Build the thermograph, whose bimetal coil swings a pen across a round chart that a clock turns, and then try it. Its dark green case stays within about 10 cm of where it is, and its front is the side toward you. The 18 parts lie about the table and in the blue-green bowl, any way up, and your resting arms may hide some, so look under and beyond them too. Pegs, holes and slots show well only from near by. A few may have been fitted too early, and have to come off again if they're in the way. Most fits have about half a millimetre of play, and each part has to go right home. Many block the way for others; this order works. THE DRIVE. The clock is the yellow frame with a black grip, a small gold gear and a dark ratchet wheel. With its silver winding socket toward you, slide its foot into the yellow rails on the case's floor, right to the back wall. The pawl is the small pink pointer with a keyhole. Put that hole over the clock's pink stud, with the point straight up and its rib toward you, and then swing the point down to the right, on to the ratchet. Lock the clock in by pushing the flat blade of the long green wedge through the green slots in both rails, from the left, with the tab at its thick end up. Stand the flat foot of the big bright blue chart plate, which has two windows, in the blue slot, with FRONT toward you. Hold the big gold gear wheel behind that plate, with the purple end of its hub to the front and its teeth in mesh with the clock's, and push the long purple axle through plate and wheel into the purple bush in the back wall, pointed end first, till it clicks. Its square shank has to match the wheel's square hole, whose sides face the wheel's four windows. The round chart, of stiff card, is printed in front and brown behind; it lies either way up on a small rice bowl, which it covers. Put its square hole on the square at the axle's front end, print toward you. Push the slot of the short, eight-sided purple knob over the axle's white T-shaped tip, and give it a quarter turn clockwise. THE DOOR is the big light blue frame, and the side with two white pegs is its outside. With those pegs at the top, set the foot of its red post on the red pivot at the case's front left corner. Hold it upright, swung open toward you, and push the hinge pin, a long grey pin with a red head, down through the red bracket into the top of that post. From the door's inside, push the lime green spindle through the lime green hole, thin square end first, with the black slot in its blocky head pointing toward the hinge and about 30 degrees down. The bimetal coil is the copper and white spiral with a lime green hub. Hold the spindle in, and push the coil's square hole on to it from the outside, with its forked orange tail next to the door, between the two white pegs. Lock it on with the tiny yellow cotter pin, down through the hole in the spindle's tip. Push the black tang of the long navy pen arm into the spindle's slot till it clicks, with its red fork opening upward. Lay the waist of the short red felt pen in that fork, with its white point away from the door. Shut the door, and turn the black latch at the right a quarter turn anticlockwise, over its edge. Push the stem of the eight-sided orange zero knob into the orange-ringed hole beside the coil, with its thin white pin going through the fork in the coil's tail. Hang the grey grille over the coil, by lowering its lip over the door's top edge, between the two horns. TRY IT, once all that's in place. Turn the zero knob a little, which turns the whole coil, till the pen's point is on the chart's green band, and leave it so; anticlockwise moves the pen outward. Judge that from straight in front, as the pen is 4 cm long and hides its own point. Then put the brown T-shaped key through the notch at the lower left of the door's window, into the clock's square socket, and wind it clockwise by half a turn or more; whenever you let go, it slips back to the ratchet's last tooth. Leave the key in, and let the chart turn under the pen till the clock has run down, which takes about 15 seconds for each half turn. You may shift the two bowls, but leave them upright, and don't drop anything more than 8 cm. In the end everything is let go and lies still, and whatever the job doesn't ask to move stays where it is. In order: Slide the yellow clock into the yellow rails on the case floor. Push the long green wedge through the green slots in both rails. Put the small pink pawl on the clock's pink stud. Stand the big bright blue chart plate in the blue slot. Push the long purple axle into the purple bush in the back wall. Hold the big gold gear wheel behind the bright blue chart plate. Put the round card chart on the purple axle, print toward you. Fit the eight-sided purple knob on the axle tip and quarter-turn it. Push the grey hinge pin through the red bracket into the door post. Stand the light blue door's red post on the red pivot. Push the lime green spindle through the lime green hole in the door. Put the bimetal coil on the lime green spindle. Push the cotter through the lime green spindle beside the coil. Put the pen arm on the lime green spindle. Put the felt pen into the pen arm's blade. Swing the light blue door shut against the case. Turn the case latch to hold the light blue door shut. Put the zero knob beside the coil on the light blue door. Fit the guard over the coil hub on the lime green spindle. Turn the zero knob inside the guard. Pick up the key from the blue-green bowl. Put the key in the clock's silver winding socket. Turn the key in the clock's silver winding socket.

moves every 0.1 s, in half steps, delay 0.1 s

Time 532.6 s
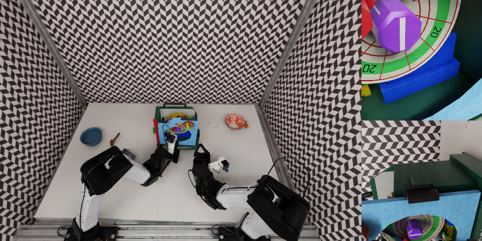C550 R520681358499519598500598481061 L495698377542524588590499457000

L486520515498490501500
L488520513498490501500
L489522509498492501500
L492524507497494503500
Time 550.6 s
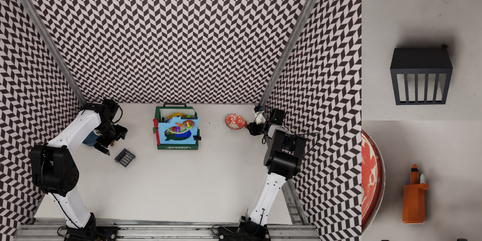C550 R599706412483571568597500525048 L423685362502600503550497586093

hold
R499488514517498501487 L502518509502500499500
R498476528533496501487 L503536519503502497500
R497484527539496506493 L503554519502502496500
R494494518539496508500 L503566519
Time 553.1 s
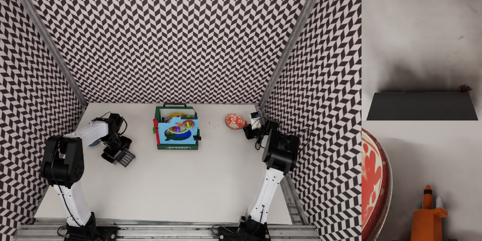C550 R594714419474550583595500530035 L423710363505600498550499586093

R507498502
R507500502
R504500502
hold
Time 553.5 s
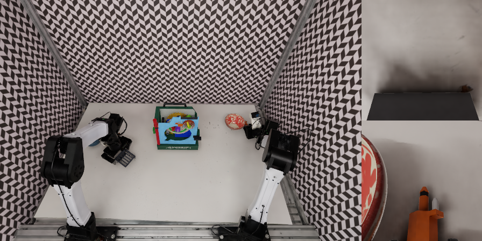C550 R595714419475550583596500528035 L423710363505600498551499586093

hold
hold
hold
R499500498500498500465 L500500500500498500460
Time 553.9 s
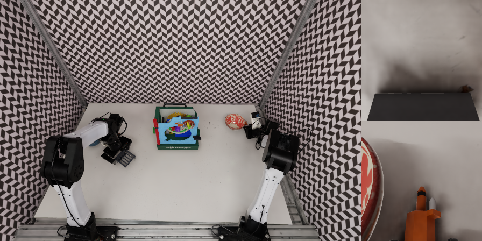C550 R595714419476550583596499528035 L423710363505600498551499586093

R499500498500498500465 L500500500500498500460
R499500498500498500480 L500500500500498500460
R499500498500498500480 L500500500500500500460
R499500498500498500480 L500498500500500500460
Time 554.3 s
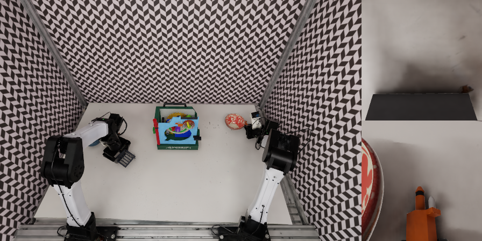C550 R595714419476550583596499528021 L423710363505600498551499586074

L500498500500500500460
hold
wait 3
R507494496498506501490 L498470494497502503490
R515490493498512501490 L495442488494504502490
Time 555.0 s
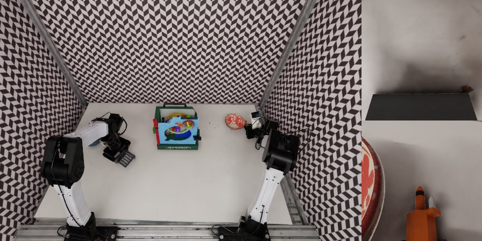C550 R595714419476549583596500528021 L423710363505600498551499586074

R514478483496514501490 L506418498504514502490
R513466473496516501490 L515402511515522503490
R507442462494514502490 L529404509524532503490
R505420456495514504490 L540406510528540505490
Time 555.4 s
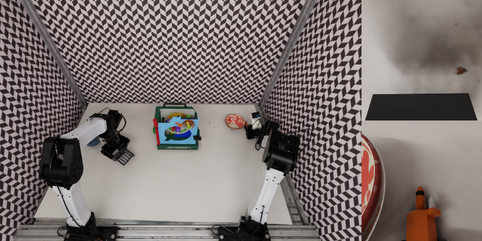C550 R595714417477551583597501526021 L423702363505600498554499584074

R503396463500514506490 L543420507529542506490
R501390465505514509490 L539430508528540505490
R502404466504514510490 L529438509526534506490
R482428455500514521490 L529440512526532506490
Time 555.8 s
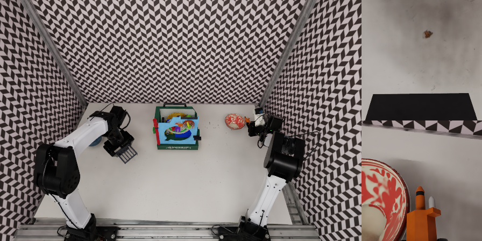C550 R594699413479549584597502523021 L430693362504600507569492572074

R463446445496514530490 L532438512528534505490
R456458446495512531490 L530442514527532503490
R446458449496510535490 L532440515530532504490
R431456451497508537490 L533438517530532504490
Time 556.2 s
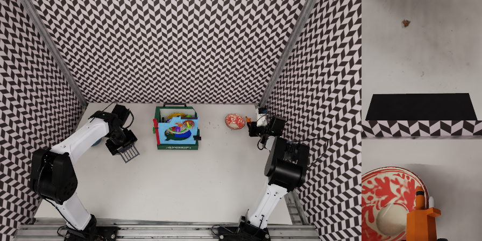C550 R590692406479548585598514517021 L435688361505599513579488560074

R427460449497506537490 L533438517530532504490
R426456451499508538490 L534436518531532502490
R428452451501508538490 L535432520534534502490
R433454453502508536490 L534432521534532502490
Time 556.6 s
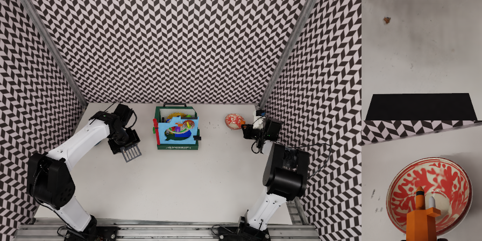C550 R579689399472548584594531513021 L439683361506598519587486547074

R433454453503508537490 L537428521534534502490
R431452451501510538490 L540428521534534502490
R435456453503510537490 L538428523534532500490
R435454453501510538490 L541424523536532498490
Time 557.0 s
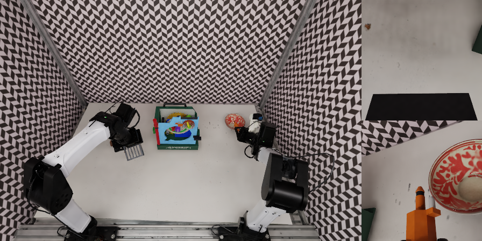C550 R568685391467544583587548510021 L444679360508596525594484531074

R435456453501512538490 L541420523536534498490
R442460455502512536490 L541420523536532498490
R442460455502514536490 L542418524536534498490
R445460455501518538490 L542418521537534497490
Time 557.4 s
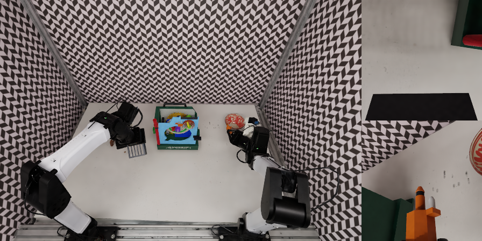C550 R557681383460539583577563508021 L449674361512594531597482515074

R451464458500518534490 L540420521537532497490
R449462457502518536490 L543418519537534497490
R452462457501520538490 L548414519539536496490
R459468459502520536490 L545416519536532495490
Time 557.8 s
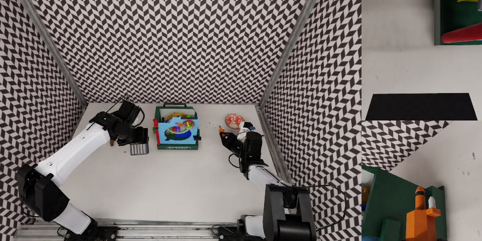C550 R546677376456534583566575504021 L454669361517592536599483498074

R459464459502522536490 L547414518537534494490
R458462460503524537490 L548410516537534494490
R462464462503522534490 L546414516536532493490
R464464462505522536490 L550410515537534491490
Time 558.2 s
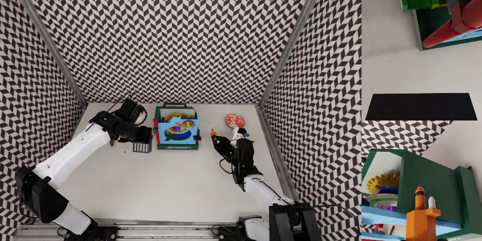C550 R535673368454528584553585500021 L459664361521589541597485482074

R464462462504524539490 L550410515537536491490
R467464462506522537490 L549410513536534490490
R467460462507522539490 L550408512536534490490
R469458464506524540490 L550408512536534490490
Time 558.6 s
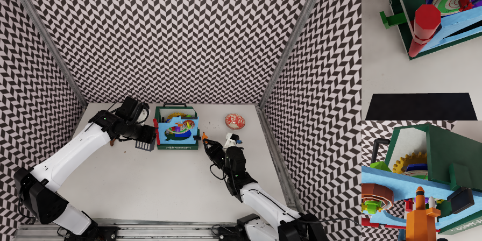C550 R524669361452521585539592499021 L463659362527586544594488467074

R470460465507522539490 L549410511536532490490
R470464465505516536490 L546412510533530490490
R470470465503512531490 L543416510532526488490
R460474460504508529490 L543416510532526488490
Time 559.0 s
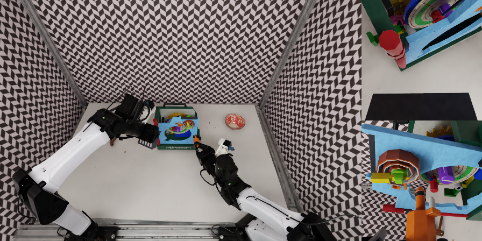C550 R513665354450514585524597498021 L468654362533582547588491454074

R478478471504508523490 L538428510528520489490
R476482481503510524490 L542426509528522489490
R471486488500512524490 L543424510529524488490
R460484484498510525490 L545424512529526488490
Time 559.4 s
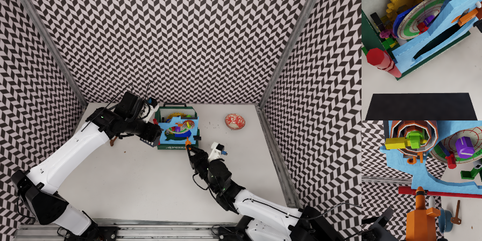C550 R505663349447510584515599498021 L471649361537579548584493446074

R470472489501510526490 L542432512526524491490
R488460513505514524490 L540438513523520490490
R497460527507514520490 L539446511522518492490
R501468531506514516490 L533454508519514491490
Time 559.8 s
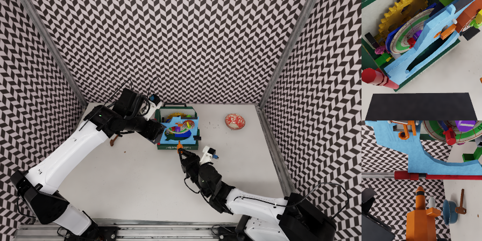C550 R497665347446510583510599495021 L474644362542576549579496439074

R502472527506512513490 L529456509519512491490
R505470524506510513490 L528454510518512490490
R508472525506510510490 L528452510518512490490
R508474525506510510490 L529450512519512489490
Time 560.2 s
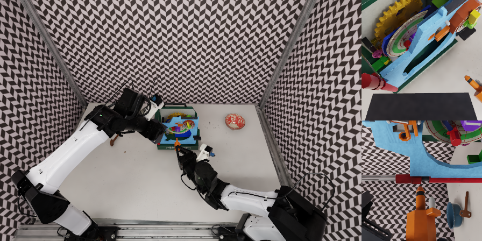C550 R495665350447508584508600495021 L475644362543576549577497436074

R504476523505508509490 L528452510518510490490
R504478517505508509490 L528454510516508488490
R508476512505506509490 L525454510516508488490
R509476508505506509490 L523458509516508488490
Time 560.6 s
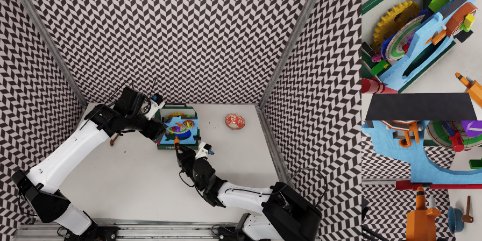C550 R494664352448508585508600495021 L475643362544575549575498434074

R511476506505506509490 L523458509515506490490
R511476506505506509490 L523458509515506490490
R511476506505506509490 L521460509515506490490
R510480505504506507490 L515472508512504492490
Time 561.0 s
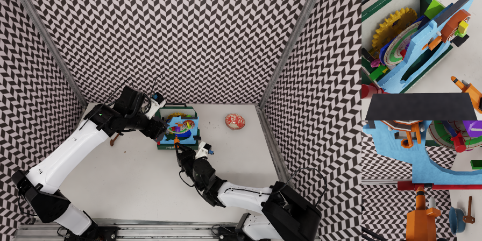C550 R494664353448507585507600496021 L477640362547573550574499433074

R508482503502504506490 L507486505506502495490
R508486503503504503490 L501492502
R507490502
R506494500
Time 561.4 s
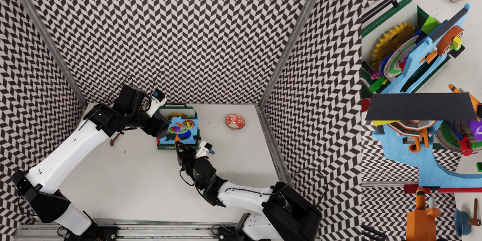C550 R495662353449505586504600497021 L479638363550569552573499432074

hold
hold
hold
hold
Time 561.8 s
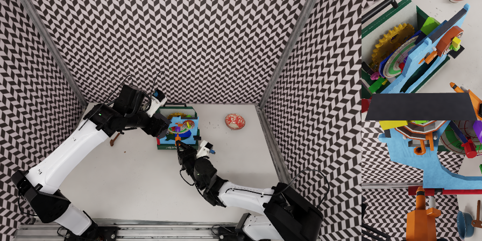C550 R495661354450504586503600497020 L479638363550569552573499432074

hold
R500504500
hold
hold
R499504498
R499504498
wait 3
L500504500
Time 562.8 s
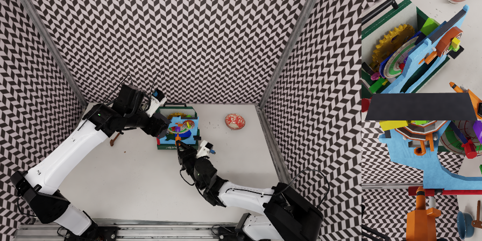C550 R495661354450504586504600497020 L479637363550569552573499432074

L500504500
R493506514499498493490 L502504499
R488510529500498487490
R487508527500498487490
R484508530499498490490
R485506526499496493490
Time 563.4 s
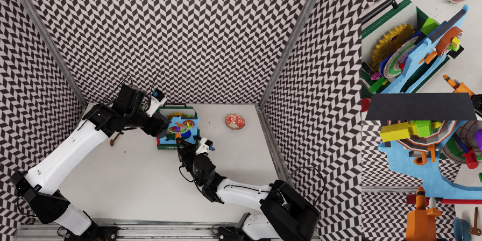C550 R495661357451505587507600498020 L479637363550569552573499432074

R488504532499498493490
R488504523499498496490
R489504518
R490508516
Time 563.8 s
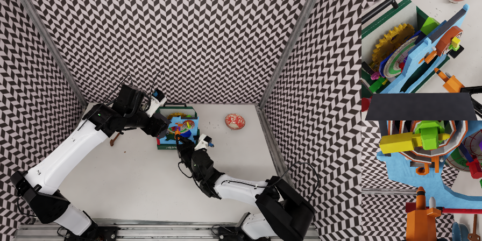C550 R494661361452506588509600498020 L479637363550569552573499432074

R492506518
R492506518
R492504518497496497490
R492504518
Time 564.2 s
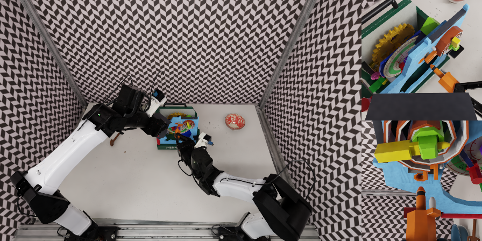C550 R494661363452506588510599498020 L479637363550569552573499432074

R492506515
R491508508
R491510505
R493508504
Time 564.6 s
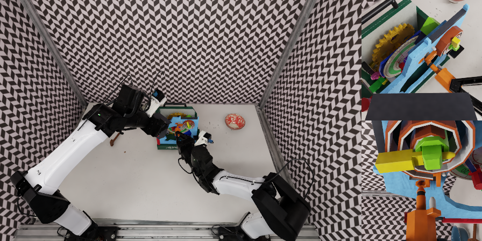C550 R494661365452507588510599498020 L479637363550569552573499432074

R493508504
R493508504
R494506502
R496502501
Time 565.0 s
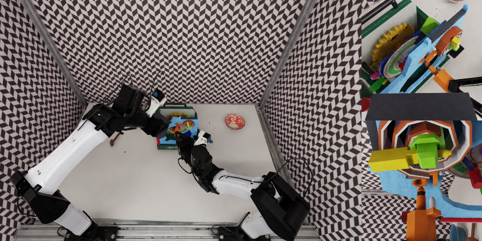C550 R494662365451508587511599497020 L479637363550569552573499432074

hold
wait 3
R500498503503502500490
R501498504
R501496507
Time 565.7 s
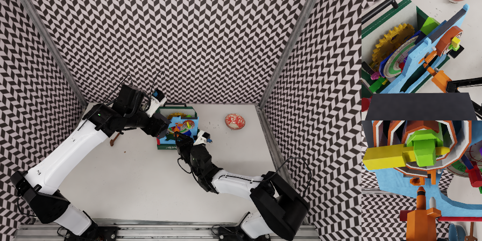C550 R493662365451509587512599497020 L479637363550569552573499432074

R501490507
R501486504
R500488503
R500490503
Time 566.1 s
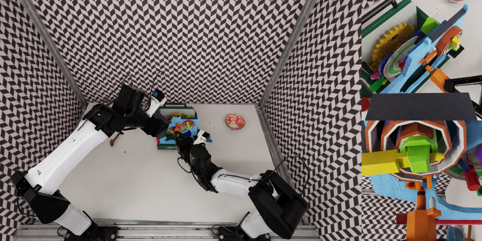C550 R493663366452509587512599497020 L479638363550569552573499432074

R500488503
R500488503
R498488504
R498490504
R498492504
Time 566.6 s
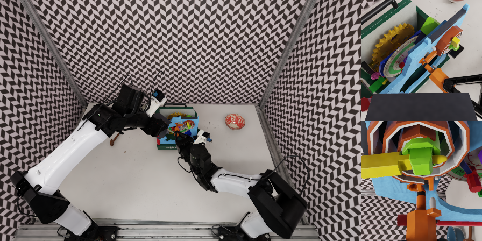C550 R493662367452509587512599497020 L479638363550569552573499432074

R500492506
R501492510
R500492513
R502492514
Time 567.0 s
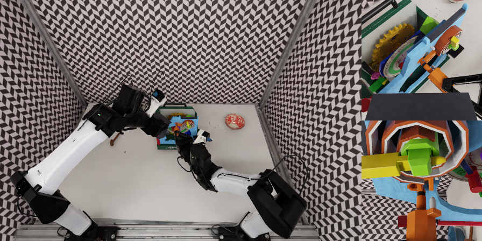C550 R493662367451508587512599497020 L479638363550569552573499432074

R502492514
R502492514
R502494514
R500494513
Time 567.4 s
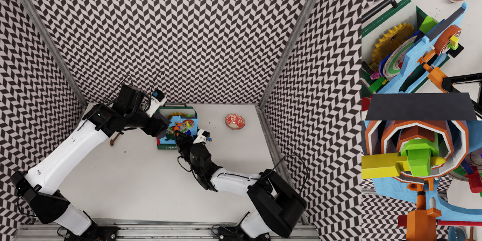C550 R493662367451508587512599498020 L479638363550569552573499432074

R500494513
R502494511
R502494511
R502494511
R502496509500504500490
R503498503499504498490
R502494499
R499490493
R499490493
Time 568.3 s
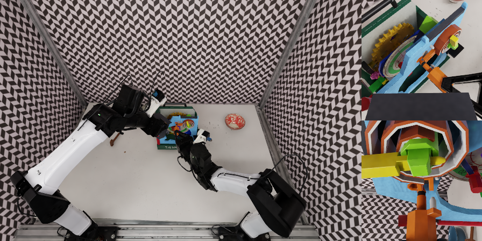C550 R493662367451508587512599497020 L479638363550569552573499432074

R500490497
R503490500
R503490500
R503490497
R503490500
R503490500
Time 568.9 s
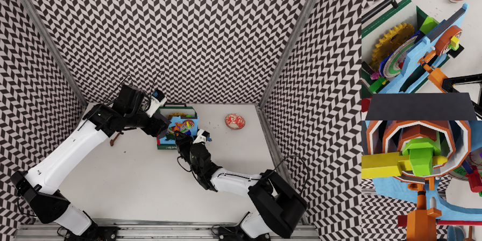C550 R493662367451509587513599497020 L479638363550569552573499432074

R504490499
R504490499
R504490499
R503492500
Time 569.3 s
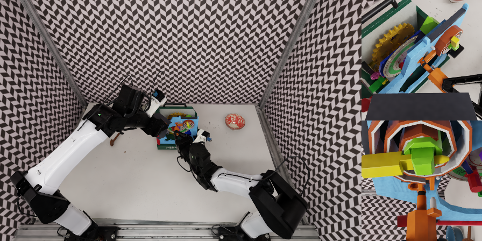C550 R493662367452510587513599496020 L479638363550569552573499432074

R502492499
R502494499
R500494500
R500494500
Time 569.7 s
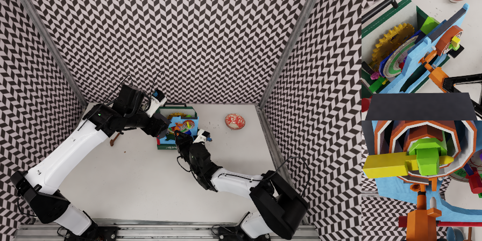C550 R493662367452510587513599496020 L479638363550569552573499432074

R500496500
hold
hold
hold
hold
